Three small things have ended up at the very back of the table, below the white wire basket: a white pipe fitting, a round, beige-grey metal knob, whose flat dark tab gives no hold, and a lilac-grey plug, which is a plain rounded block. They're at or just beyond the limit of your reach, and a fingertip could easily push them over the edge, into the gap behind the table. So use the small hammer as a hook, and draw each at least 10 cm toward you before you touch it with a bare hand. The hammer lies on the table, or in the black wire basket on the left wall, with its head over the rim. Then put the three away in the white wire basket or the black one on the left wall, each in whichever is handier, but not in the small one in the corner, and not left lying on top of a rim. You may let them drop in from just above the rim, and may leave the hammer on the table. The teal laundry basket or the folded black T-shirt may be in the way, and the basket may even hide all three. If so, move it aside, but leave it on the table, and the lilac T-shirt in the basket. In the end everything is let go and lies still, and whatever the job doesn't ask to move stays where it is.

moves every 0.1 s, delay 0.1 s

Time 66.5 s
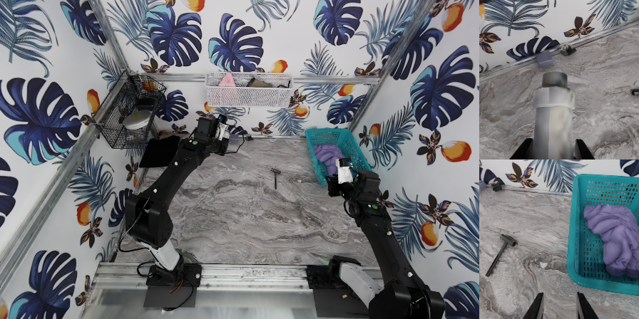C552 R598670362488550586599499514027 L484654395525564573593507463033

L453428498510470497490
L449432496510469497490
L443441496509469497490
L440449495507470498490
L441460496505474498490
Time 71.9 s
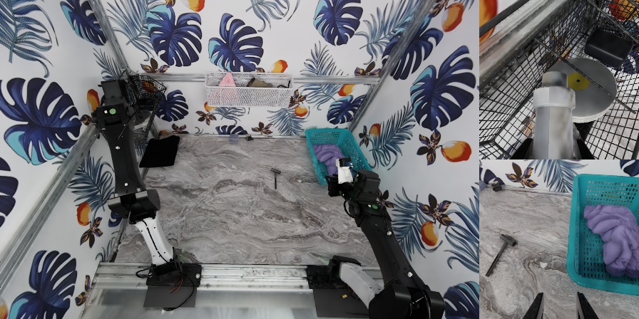C552 R598670362488550586599499514027 L396625394456562565583500556033

hold
hold
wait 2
L500500500500500500526
L500500500500500500526
L500500500500500500524
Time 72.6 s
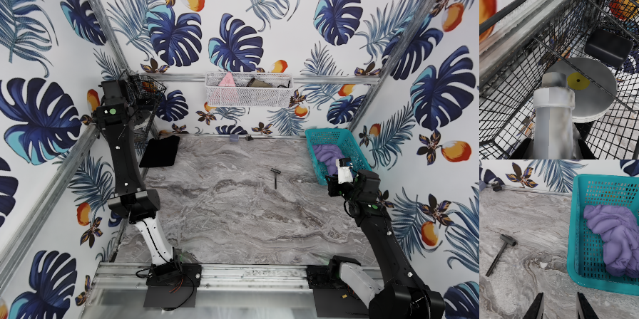C552 R598670362488550586599499514027 L396625394456562565583500556046

hold
L501502498
L501502498
L516484497505503503500
L531467496510506507500
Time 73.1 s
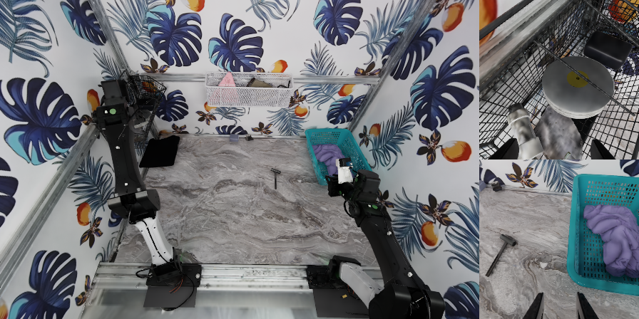C552 R598670362488550586599499514027 L396625394456562565583500556058

L542462495513509508500
L551454497516511509500
L545460497514510507500
L541475502510508505500
L540492505506507503500
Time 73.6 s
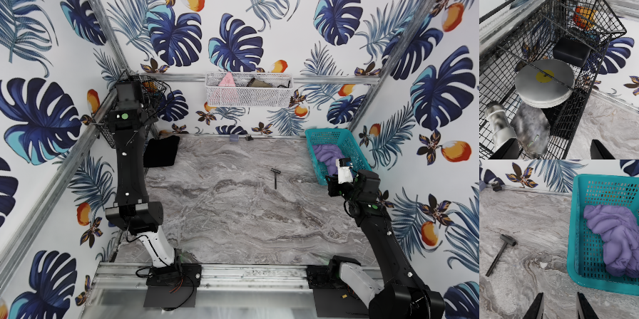C552 R598670362488550586599499514027 L412618394461553575589500545058

L542504506503508502500
L530499502503505501500
L529493500505505501500
L531491498506505500500
L540497498505507500500
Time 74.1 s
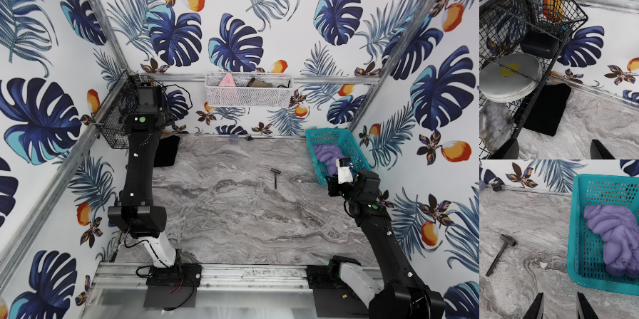C552 R598670362488550586599499514027 L426623397468554578593503536058

L532494498504506499500
L530495498505505499500
L531497497505504499500
L538504496504505499500
L531498496504504498500
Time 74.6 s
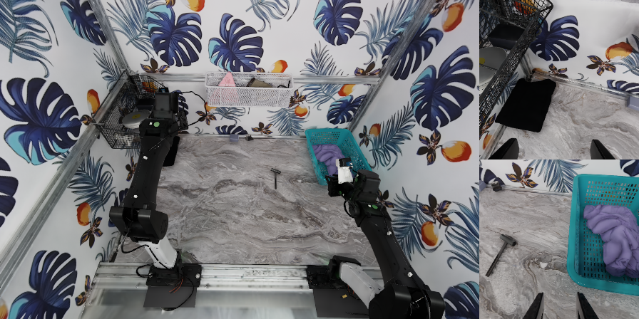C552 R598670362488550586599499514027 L440628397476554580596504527058

L529498495506502498500
L528498493507501498500
L534504491506501498500
L528498493506501497500
L526498493507500497500
